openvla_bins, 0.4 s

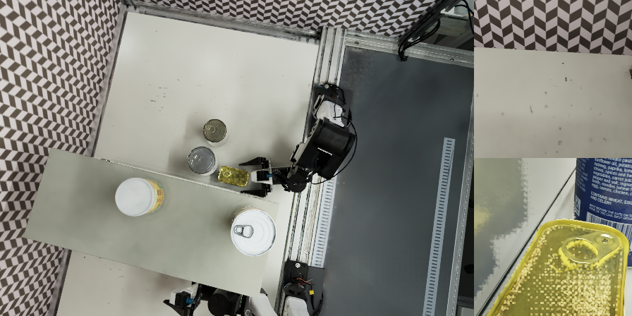R 23 66 1003, -98 7 18, -5 -99 9, 82. L -195 369 888, -98 -8 18, 10 -99 10, 95. Camera 1038, -1 -10 -100

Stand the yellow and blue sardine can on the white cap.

120 126 129 129 128 130 221 128 128 128 128 128 128 255
